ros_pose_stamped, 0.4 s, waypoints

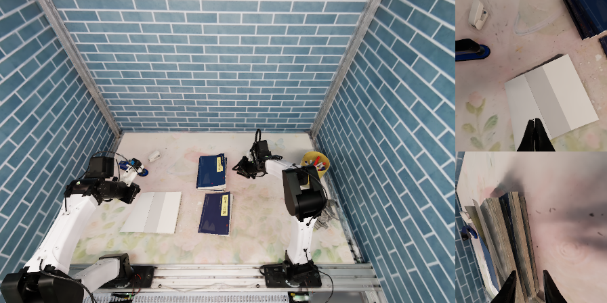R 435 -114 61, 31 64 -70, -19 -68 -71, 29. L 265 280 173, 47 -22 -85, -43 -90 0, 0. Camera -134 -58 887, 64 -1 -77, -1 -100 1
right_pose: {position: {x: 0.4347, y: -0.1140, z: 0.0613}, orientation: {x: -0.910, y: 0.149, z: -0.111, w: 0.370}}
right_gripper: {position: 0.0289}
left_pose: {position: {x: 0.2654, y: 0.2803, z: 0.1733}, orientation: {x: 0.939, y: -0.211, z: 0.264, w: 0.059}}
left_gripper: {position: 0.0000}

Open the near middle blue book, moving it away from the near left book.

right_pose: {position: {x: 0.4167, y: -0.1351, z: 0.1406}, orientation: {x: -0.890, y: 0.078, z: -0.135, w: 0.429}}
right_gripper: {position: 0.0297}
left_pose: {position: {x: 0.2654, y: 0.2802, z: 0.1734}, orientation: {x: 0.939, y: -0.211, z: 0.264, w: 0.060}}
